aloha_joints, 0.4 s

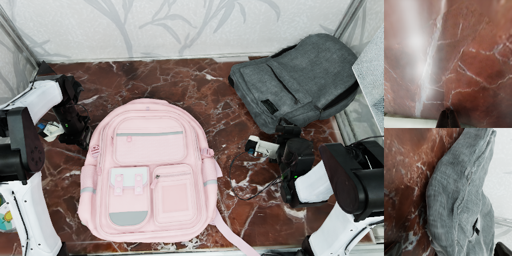R joints 3 106 17 68 8 -87, 376 -304 50, 92 -9 -37, 37 -3 93, 90. L joints 3 133 100 -73 0 -83, 371 325 14, -27 -2 -96, 96 -7 -26, 0. Camera -7 -26 789, 48 0 -87, -4 -100 -2
[0.059, 2.317, 1.751, -1.266, 0.006, -1.452, 0.00, 0.057, 1.855, 0.296, 1.190, 0.132, -1.521, 0.97]

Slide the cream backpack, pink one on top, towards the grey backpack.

[0.004, 2.283, 1.726, -1.239, 0.120, -1.491, 0.00, 0.057, 1.855, 0.296, 1.190, 0.132, -1.520, 0.98]
